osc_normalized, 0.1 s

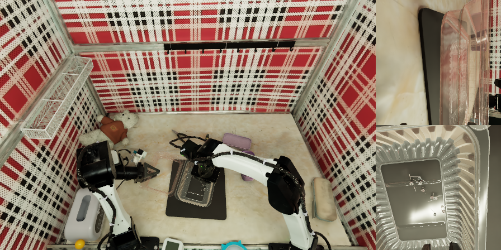R 248 32 100, 10 -1 -99, -32 -95 -2, 16. L 295 261 49, 21 -90 -39, -9 -41 91, 47. Camera -148 64 899, 66 5 -75, 5 -100 -3

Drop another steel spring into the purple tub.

[-0.014, 0.018, -0.016, 0.000, -0.001, -0.018, 0.64, 0.000, 0.000, 0.000, 0.000, 0.000, 0.000, -0.01]
